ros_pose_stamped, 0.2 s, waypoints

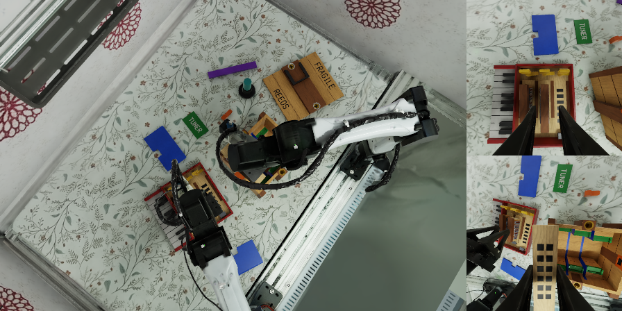R 275 -17 186, 30 20 -93, -9 -97 -23, 31. L 331 134 101, 50 -22 -84, -35 -94 3, 33. Camera 219 106 985, 11 -15 -98, -81 -59 0
right_pose: {position: {x: 0.2752, y: -0.0172, z: 0.1857}, orientation: {x: -0.981, y: 0.064, z: -0.144, w: 0.109}}
right_gripper: {position: 0.0314}
left_pose: {position: {x: 0.3309, y: 0.1336, z: 0.1006}, orientation: {x: 0.945, y: -0.167, z: 0.274, w: 0.066}}
left_gripper: {position: 0.0332}

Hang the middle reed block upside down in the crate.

right_pose: {position: {x: 0.2621, y: -0.0418, z: 0.1480}, orientation: {x: -0.988, y: 0.080, z: -0.129, w: -0.014}}
right_gripper: {position: 0.0207}
left_pose: {position: {x: 0.3239, y: 0.1400, z: 0.0905}, orientation: {x: 0.952, y: -0.169, z: 0.252, w: 0.047}}
left_gripper: {position: 0.0342}
